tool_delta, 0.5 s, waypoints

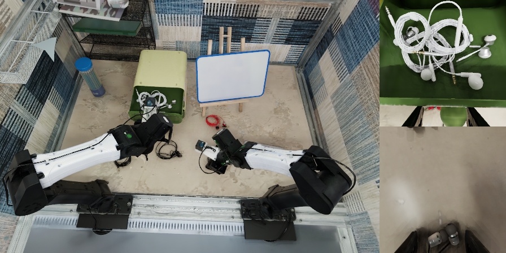R 97 892 325, -42 89 19, 42 0 91, 54. L -126 728 415, 0 63 77, 100 4 -4, 44. Camera 907, 1 88 48, 100 -1 0

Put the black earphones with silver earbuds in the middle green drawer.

R499501507500501500492 L572512566494503498499
